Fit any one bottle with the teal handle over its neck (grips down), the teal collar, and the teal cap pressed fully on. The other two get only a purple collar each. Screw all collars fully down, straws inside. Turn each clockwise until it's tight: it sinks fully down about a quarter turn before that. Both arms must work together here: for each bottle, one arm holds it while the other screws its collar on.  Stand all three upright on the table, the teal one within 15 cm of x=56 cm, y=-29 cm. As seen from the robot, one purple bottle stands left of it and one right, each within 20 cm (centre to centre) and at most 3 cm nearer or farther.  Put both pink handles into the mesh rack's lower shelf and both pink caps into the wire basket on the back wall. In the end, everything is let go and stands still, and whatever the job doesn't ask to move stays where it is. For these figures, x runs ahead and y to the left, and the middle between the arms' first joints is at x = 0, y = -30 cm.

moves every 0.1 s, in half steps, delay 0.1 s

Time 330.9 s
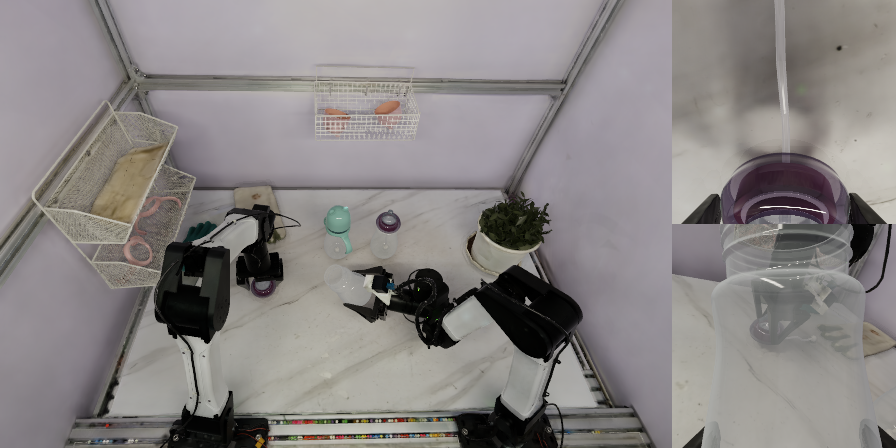C550 R513689361404511527524473593078 L458706374503600499598498517068

R485476487510476519490 L532414479503480482490
R495482490505484512490 L538410479504476480490
R503480492505492510490 L542410477504476478490
R504482498502496506490 L544410474504474476490
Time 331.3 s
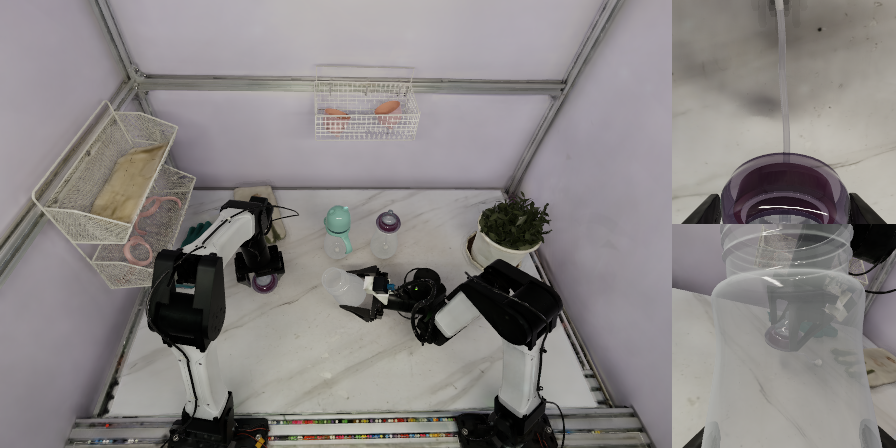C550 R510687359402503517516471594078 L461697372508600500596492526068

R506488500 L544412474504474476490
R506494500 L544414472504474476490
R504494502 L546414472504474476490
R504494500 L546412472504474474490
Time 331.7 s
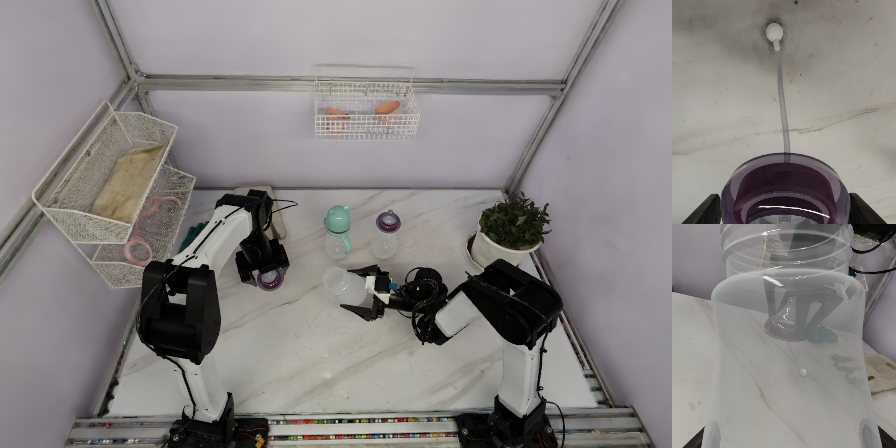C550 R510686359401501516515470594078 L466688369517598502591483538068

L550406472504472472490
L554402470504470472490
L558396469504468470490
L558392469503466468490
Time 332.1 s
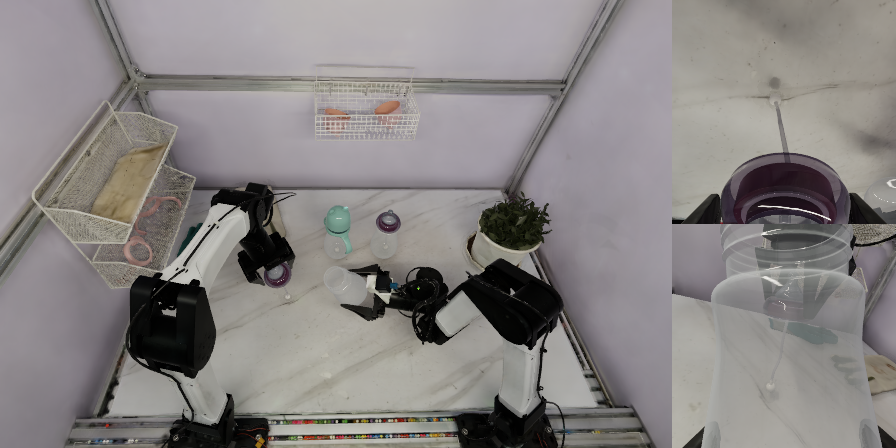C550 R510686359401501516515471594078 L472678365527596506583474550068

L550402472504468470490
L546400472504468470490
L546398472504468470490
L544400474504472470490
